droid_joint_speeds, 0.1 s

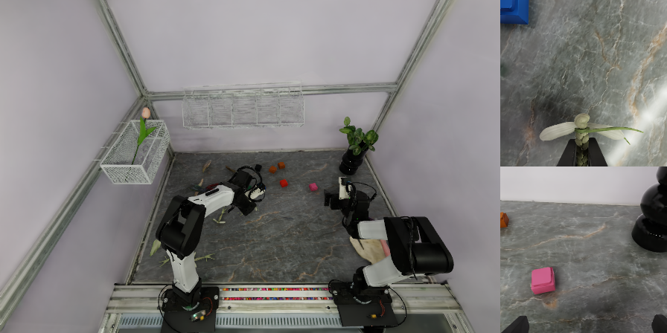R joints -2 87 21 44 -3 -1, 383 -311 92, 93 1 -38, 2 -100 1, 94. L joints -30 105 68 -31 7 24, 346 82 48, 23 -30 -93, -81 -58 -2, 10. Camera -131 63 880, 66 1 -75, -3 -100 -4

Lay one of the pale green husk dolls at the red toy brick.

[0.00, 0.00, 0.00, 0.00, 0.00, 0.00, 0.00, -0.53, 0.68, 1.32, -0.45, -0.63, -1.80, 0.95]
